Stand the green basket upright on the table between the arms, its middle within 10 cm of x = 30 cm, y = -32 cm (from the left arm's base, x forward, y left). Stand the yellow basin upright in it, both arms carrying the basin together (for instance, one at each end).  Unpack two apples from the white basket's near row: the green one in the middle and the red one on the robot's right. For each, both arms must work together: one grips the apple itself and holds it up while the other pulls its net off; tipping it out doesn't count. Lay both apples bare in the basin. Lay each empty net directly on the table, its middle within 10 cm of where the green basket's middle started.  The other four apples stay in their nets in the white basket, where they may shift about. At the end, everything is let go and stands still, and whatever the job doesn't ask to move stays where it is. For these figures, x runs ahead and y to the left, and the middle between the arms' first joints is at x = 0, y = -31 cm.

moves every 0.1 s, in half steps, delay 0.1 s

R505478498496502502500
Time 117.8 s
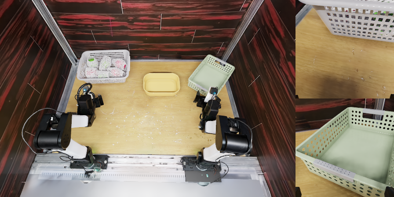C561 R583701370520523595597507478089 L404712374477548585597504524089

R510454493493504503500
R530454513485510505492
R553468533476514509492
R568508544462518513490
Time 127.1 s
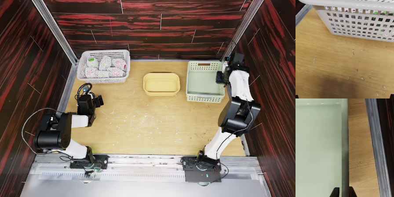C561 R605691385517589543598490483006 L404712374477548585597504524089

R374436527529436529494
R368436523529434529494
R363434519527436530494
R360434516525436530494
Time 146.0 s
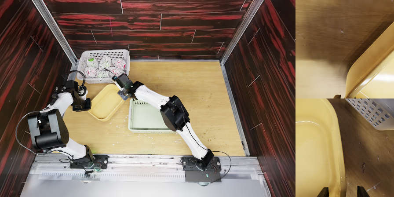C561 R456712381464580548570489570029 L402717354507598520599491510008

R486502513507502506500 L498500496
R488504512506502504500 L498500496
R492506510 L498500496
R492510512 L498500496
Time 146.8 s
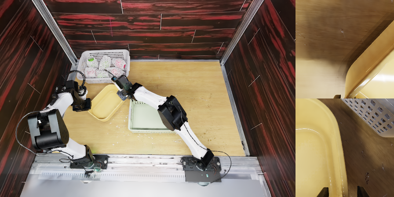C561 R454715383462578550571489570029 L402717354507598520599491511007

R501506506
R502504504502502499495
R502504504501502497495
R503504503501502497491
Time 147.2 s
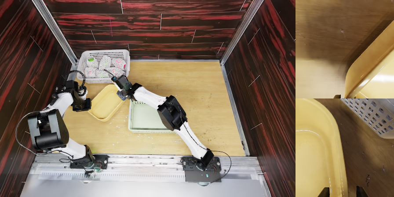C561 R453716383462577550571489570026 L402717354507598520599491511007

R504504505501502497491
R506504504501502497491
R505504502501502497491
R504504500501500497492
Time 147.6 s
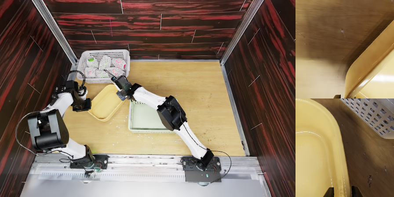C561 R453716383462577551572490569017 L402717354507598520599491511007

R504504500502496495493
R504504498502494495493
R501504497502492495495
R500504496502492495495
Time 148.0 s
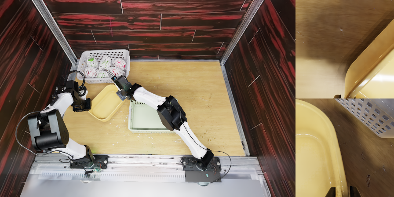C561 R453716384463577552574491567014 L403717353507598520599490512007

R500504496502492495506
R500504496500492496500
R503504497500494496500
R502506495
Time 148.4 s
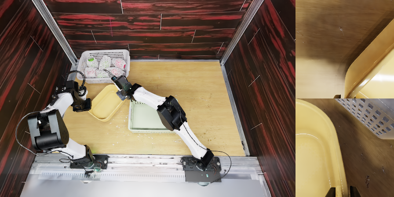C561 R453716384463577552573489568014 L403717353508598520599490512007

R502506495
R502506495
R503506497
R503506497
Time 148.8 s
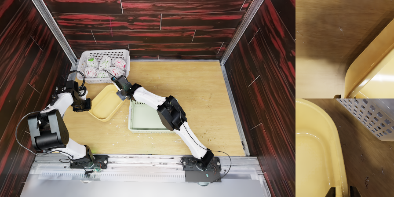C561 R453716384462577552571487569014 L403717353508598519599490512007

R503506497
R503506497
R503506497
R503504497
R503504497
R508478494 L501472502
R513448494 L504444500501504502500
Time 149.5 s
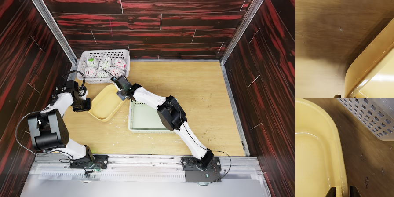C561 R453716384463577552571487570013 L403717353508598519599490511007

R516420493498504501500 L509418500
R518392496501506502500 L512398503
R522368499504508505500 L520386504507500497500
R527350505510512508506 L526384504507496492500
